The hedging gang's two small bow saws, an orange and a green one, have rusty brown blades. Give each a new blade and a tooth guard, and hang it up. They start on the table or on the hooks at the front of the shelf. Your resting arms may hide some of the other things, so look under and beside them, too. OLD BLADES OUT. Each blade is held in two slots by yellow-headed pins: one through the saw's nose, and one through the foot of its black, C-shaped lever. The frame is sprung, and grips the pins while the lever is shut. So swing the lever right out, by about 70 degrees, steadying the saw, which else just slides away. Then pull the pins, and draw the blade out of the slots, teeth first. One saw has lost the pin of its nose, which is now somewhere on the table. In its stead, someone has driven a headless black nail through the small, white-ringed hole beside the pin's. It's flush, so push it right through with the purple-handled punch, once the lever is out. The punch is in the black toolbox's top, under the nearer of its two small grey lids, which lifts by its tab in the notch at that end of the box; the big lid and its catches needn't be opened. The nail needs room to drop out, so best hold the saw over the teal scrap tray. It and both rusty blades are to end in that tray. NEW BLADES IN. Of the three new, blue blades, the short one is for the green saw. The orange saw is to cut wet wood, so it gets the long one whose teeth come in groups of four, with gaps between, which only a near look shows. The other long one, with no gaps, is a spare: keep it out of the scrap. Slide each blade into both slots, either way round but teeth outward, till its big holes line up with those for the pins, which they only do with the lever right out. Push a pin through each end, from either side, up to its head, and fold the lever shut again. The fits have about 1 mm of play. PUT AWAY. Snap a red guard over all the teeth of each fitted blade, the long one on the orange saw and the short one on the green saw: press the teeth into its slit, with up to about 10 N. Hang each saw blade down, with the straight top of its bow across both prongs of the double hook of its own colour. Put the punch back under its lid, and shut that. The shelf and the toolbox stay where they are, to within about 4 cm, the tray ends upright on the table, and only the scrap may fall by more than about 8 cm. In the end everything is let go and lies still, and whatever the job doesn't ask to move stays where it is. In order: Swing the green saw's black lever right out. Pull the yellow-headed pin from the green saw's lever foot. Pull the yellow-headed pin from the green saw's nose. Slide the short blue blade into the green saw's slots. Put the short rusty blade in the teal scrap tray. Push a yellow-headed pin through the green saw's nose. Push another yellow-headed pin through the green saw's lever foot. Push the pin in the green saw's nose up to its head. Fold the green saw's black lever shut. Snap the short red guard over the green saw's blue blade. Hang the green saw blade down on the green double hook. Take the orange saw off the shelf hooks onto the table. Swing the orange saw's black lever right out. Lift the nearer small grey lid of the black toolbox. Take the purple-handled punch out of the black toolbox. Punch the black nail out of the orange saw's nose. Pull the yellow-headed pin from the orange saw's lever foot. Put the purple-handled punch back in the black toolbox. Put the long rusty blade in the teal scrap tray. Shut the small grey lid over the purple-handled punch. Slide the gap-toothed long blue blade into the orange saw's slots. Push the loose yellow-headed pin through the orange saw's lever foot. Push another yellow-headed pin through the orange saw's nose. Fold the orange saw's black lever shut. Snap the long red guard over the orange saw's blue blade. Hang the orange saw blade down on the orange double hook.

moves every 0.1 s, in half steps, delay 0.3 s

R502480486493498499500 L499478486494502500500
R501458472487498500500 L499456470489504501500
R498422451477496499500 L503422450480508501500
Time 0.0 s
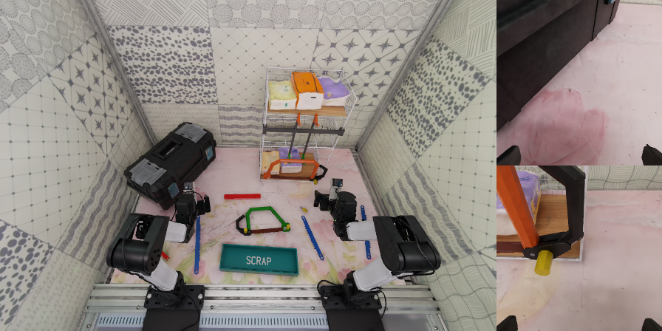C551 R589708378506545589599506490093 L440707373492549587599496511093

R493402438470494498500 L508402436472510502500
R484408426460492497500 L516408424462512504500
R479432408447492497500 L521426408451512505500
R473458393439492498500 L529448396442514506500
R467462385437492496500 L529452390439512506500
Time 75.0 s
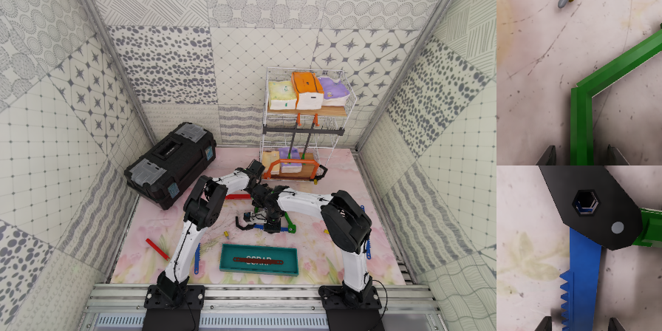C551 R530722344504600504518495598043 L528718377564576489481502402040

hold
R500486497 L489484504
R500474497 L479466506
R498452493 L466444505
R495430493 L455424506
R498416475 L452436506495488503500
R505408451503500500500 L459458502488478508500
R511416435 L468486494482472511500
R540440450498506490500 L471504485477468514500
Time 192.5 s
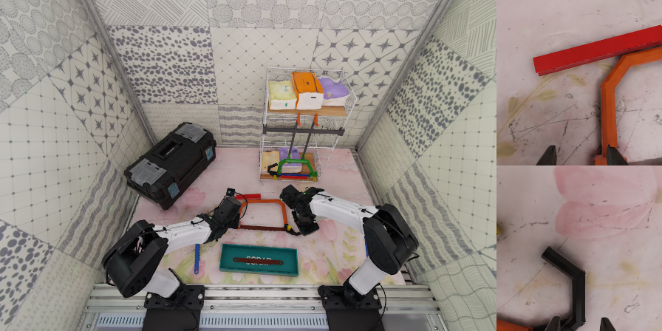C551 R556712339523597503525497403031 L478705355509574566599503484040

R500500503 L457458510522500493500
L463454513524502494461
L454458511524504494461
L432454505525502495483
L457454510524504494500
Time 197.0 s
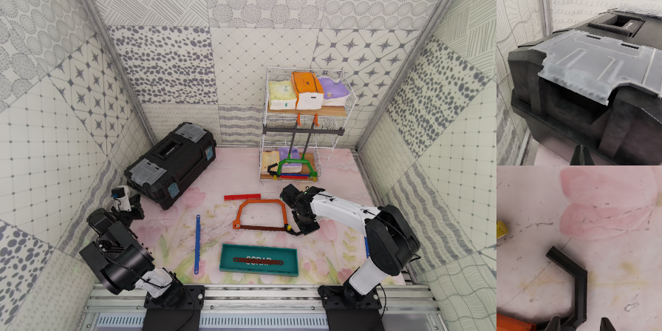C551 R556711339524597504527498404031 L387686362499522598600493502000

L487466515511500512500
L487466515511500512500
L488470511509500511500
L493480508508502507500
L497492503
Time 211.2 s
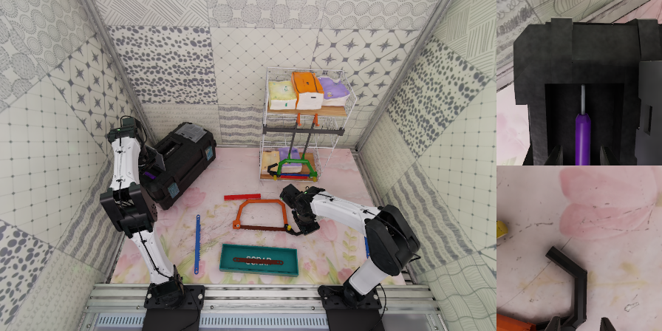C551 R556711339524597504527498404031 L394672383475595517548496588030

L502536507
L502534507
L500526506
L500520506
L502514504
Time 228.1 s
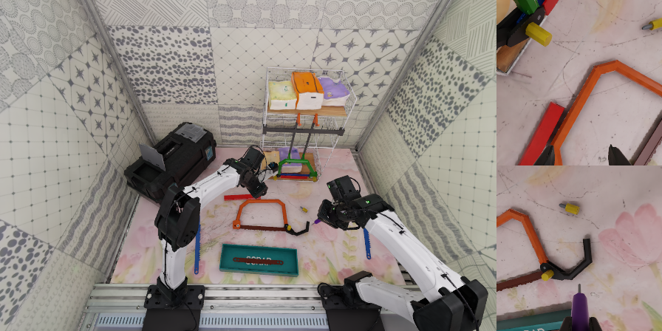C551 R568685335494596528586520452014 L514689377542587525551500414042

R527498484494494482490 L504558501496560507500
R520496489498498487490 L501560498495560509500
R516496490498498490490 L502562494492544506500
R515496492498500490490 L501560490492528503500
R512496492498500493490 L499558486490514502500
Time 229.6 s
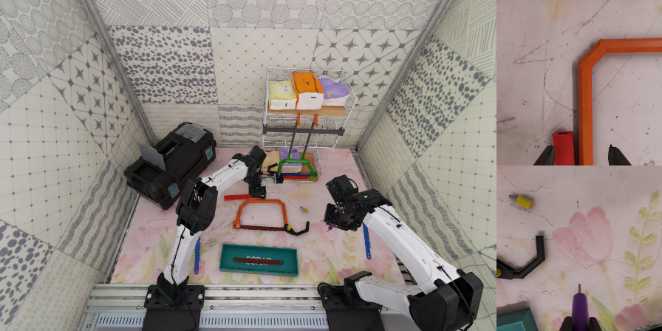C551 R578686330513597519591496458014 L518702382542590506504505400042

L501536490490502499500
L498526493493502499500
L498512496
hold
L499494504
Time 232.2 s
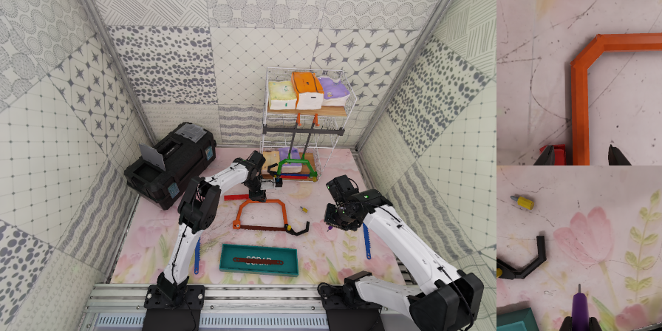C551 R578686331513597520591497458014 L519709381544590503503501400042

L504544498
L503544497
L504544495
L502538494
L502532494
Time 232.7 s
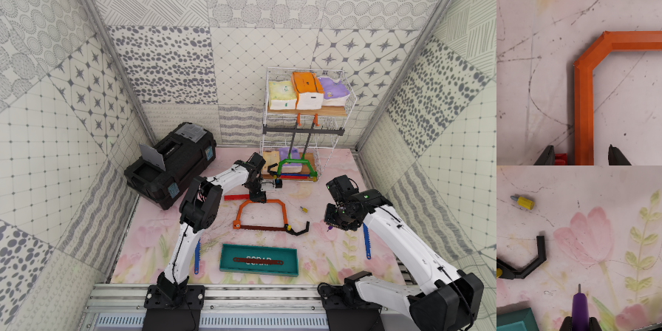C551 R578686331513597520591497458014 L519713382545589504505502400042

L501528496
L501526496
L501528496
L501528493
L500524494
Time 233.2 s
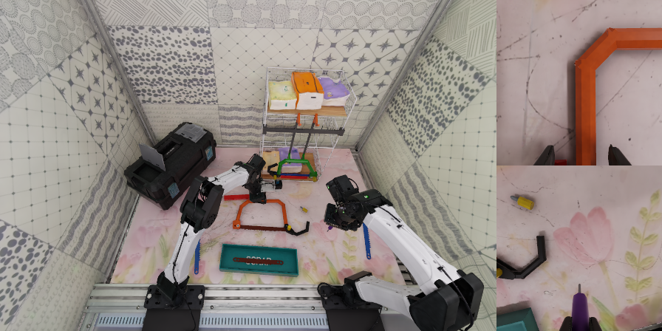C551 R578686331513597520591497458014 L520715382545589504505502400042

L498514496
L501504498
hold
hold
hold
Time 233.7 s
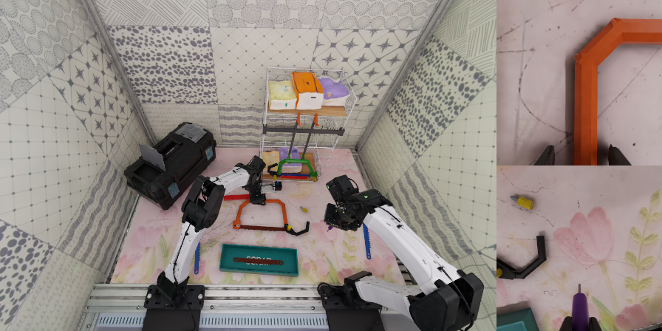C551 R578686331513597520591497458014 L519718382543590503506501400042

hold
L500502500500502500460
L500500500500502500460
L500500500500502500480
L500500500502502501486
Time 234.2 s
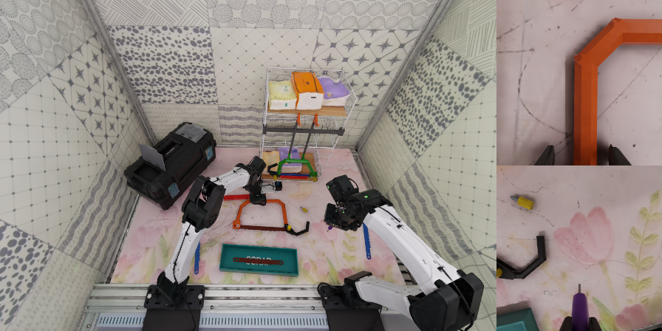C551 R578686331513597520591497458014 L519718382543590503507501400032

L500500500500500500486
L500500500500500500486
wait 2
L500486500
L500470500
L498446499
L500422503
L503400503
L506384502505502494490
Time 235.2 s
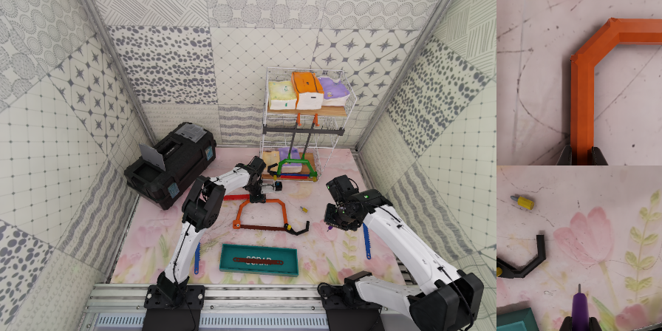C551 R578686331513597520591497458014 L519718382542591503506500400016

L512386492504494493490
L518388482505486491490
L532402469505470491490
L543414463508458488490
L548434460508448488490
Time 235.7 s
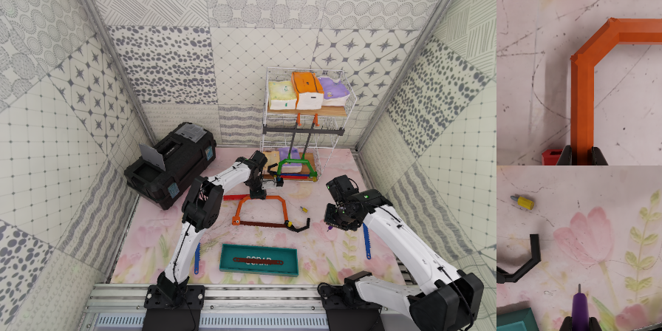C551 R578686331513597520591497458014 L519710382539592502507499400016

L550444466509442487490
L551446481512438486490
L553440488513434485490
L553436490516434482490
L554434489516434482490
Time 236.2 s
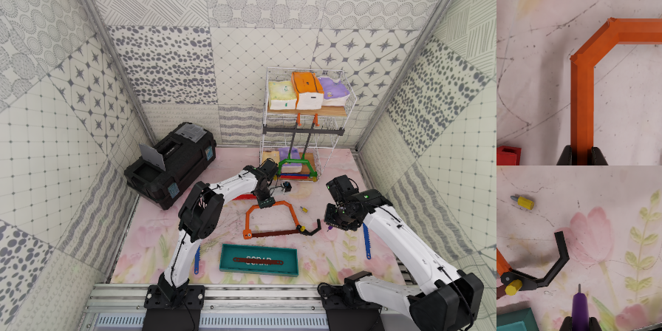C551 R578686331513597520591497458014 L525708369534594509528499404016

L549438489516434482490
L546440495515436479490
L533442505514448480490
L521450515514462480490
L519454521513476479490
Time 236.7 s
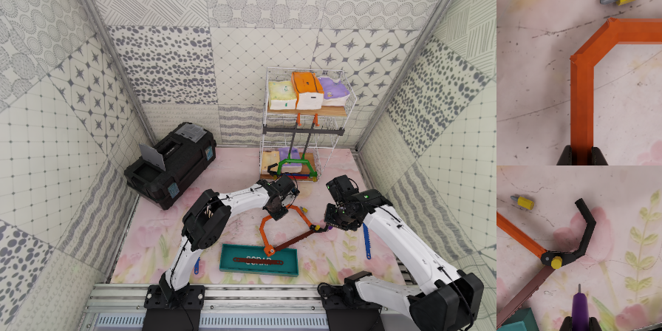C551 R578686331513597520591497458014 L532709360526594523558504418016

L516460524513484482490
L519456521513488482490
L517458523513492482490
L516464524512492484490
L516468524512492484490
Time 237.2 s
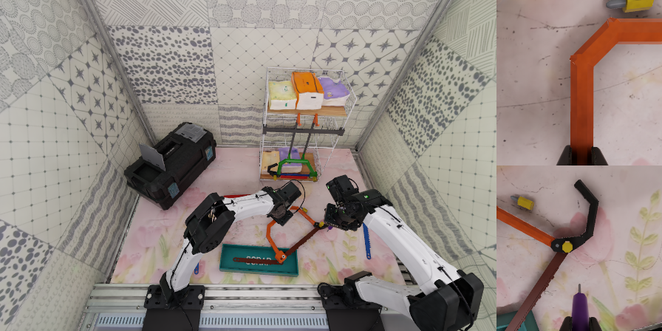C551 R578686331513597520591497458014 L534710357523593528569504428016

L517472523512494484490
L520474523512494484490
L520474523512494484490
L519472521512494484490
L517472523512494484490
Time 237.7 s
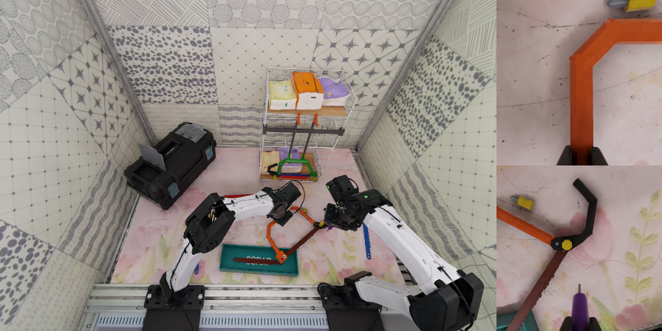C551 R578686331513597520591497458014 L534711357523593528570504429016

L517472523513494485490
L517470523513494485490
L517470523513494485490
L516470524512492486490
L516468524512492486490
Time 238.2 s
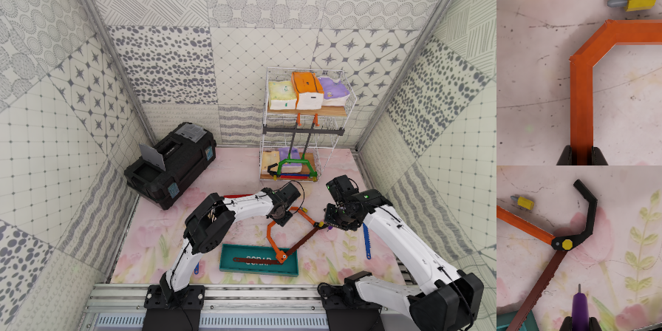C551 R578686331513597520591497458014 L534711357524593528570503429016

R476500488 L516468524512492486490
R454498476 L517470523512494486490
R433496464 L516470522510496488490
R430496456 L513472519511496491490
R440498456498510496490 L508476512508498494490
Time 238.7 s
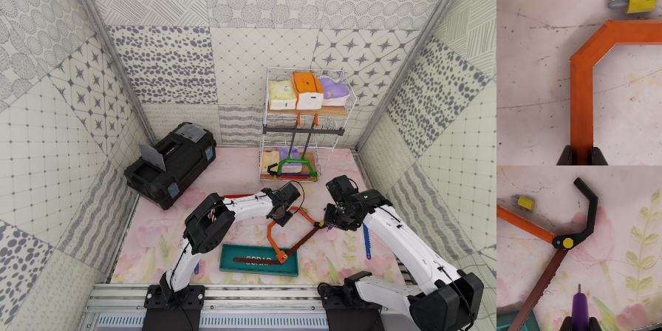C551 R577686331513597520591497458014 L534711357525593528570503429016

R443500456497512495490 L503482505
R443502456498514493490 L500488500
R444500457498514493490 L500490497
R444500457501514493490 L500492497
R445500460501514493490 L500492497
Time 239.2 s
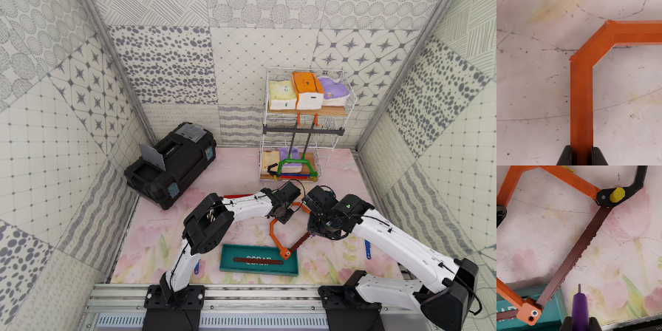C551 R559684322509597521593500463014 L536709360528590534573503431016

R447500460501512493490 L501494496
R452502464501512493490 L500498494
R459502468502512491490 L500502494
R468502473501510490490 L500502494
R477504478502508489490 L498502496
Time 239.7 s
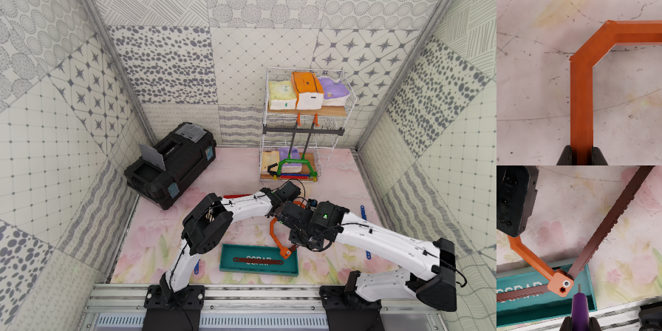C551 R544683314508598520593500462014 L536708360529589535573503432016

R486504483502508489490
R498504487502506489490
R507512495502504489490
R514518502502502489490
R516524503502502489490
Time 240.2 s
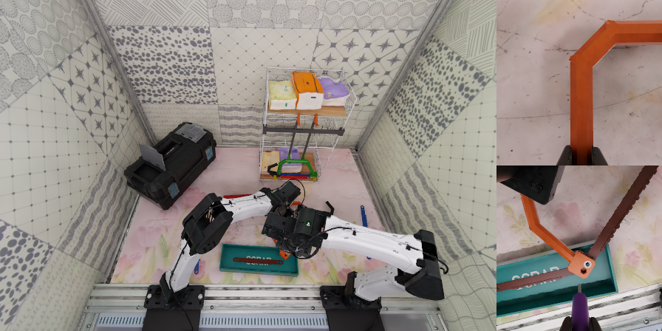C551 R534683309508598520591501459014 L536708360528590535573504432016

R516530506502500489490
R519534506502500489490
R519536506503500487490
R516530506502500489490
R516522506502500489490
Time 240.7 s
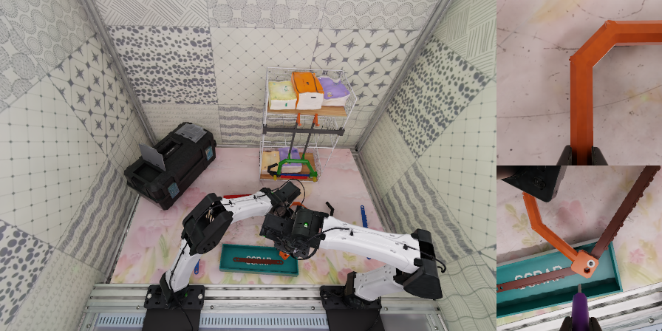C551 R533684309508598520591501458014 L536708360528590534573503431016

R517520504502500489490
R519518503502500489490
R520518501502500486490
R520518501502500486490
R517516502500500487490
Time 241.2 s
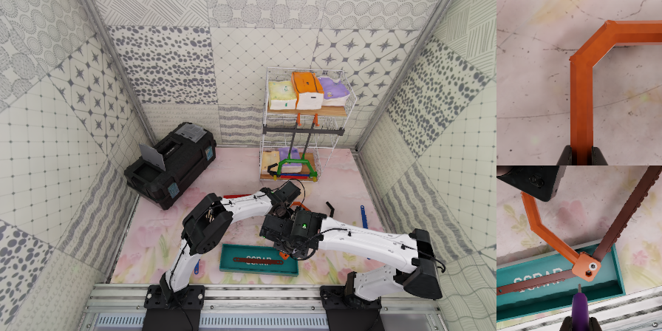C551 R533686309507598520591502458014 L536708360528590534572503431016

R516510500501500490490
R511504499
R508500499
R504500498
hold
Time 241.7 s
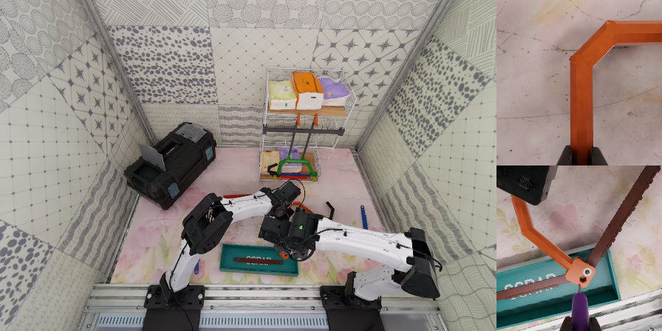C551 R535688310512597521591498458014 L536708360528590534572503431016

hold
hold
hold
hold
R502506501
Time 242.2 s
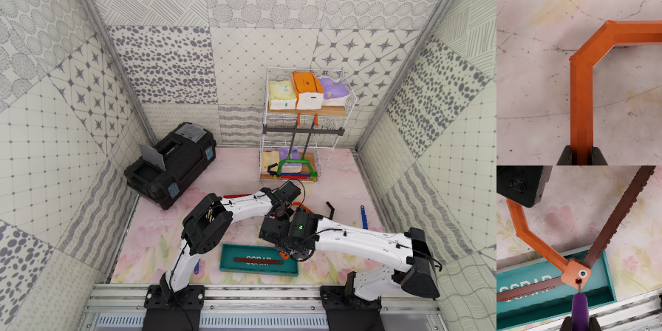C551 R536688310513597521591497458014 L536708360528590534572503431016

R503510503
R503512503
R500512506
R498512509500498506490
R498510509502498507490
R495504506502498507490
R492498503502498507490
R492498503502498507490
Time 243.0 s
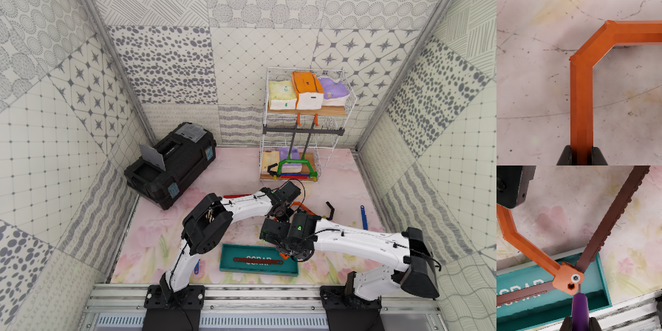C551 R538692310516597520590494457014 L536708360528590534572503431016

R492498503502498507490
R492498503502498507490
R492498503502500507490
R492498503500500506490
R495498503
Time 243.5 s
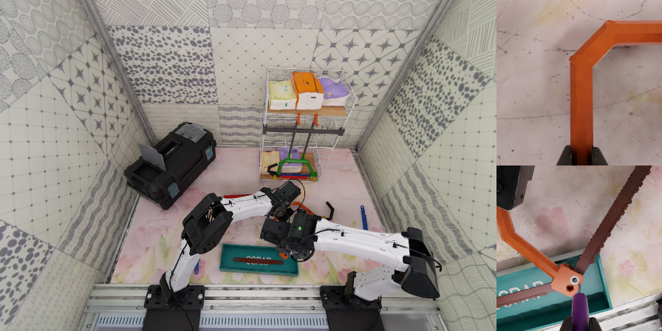C551 R538692310516597520591494458014 L536708360528589535572504431016

hold
hold
hold
hold
hold
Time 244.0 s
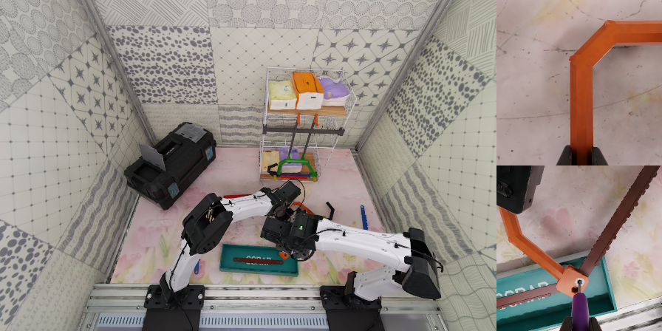C551 R537692311513597521591497458014 L536708360528590534572504431016

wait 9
R501502498
R500502497
R501508498
R503512497
R501516498
R501520498
R501524498
R503526497
R501528496
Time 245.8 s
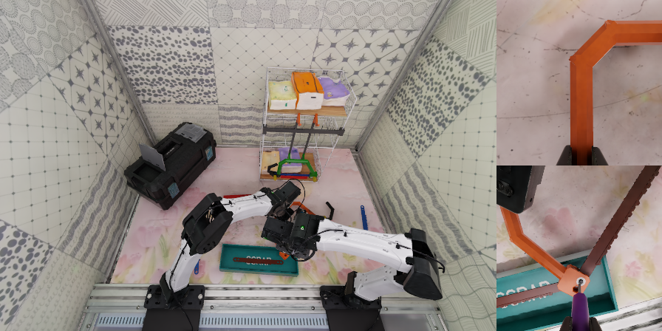C551 R537692311512597521591498458014 L536708360528590535572504431016

R501528496 L504500498
R501532496 L504500498
R503536497 L504500498
R501536498 L504500498
R500536497
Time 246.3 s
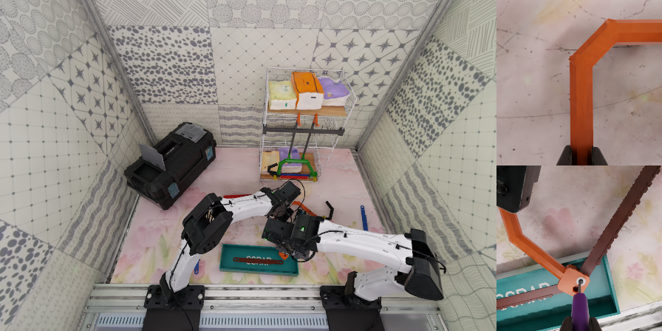C551 R537693311511597522591499458014 L536708360528590535573505431016

R501536496498500493490
R501536496497500492490
R503536497497500492490 L504500498
R504536498497502492490
R503536497497500492490
R503536497497500492490
R503536497497500492490
R503536497497500492490
R503536497497500492490
R503532497497500492490
R503526497497500492490
R503520497497500492490
R501512498498500493490
R501506498497502495490
R501500498497502495490
R500492500497500495490
R497486500 L496500502
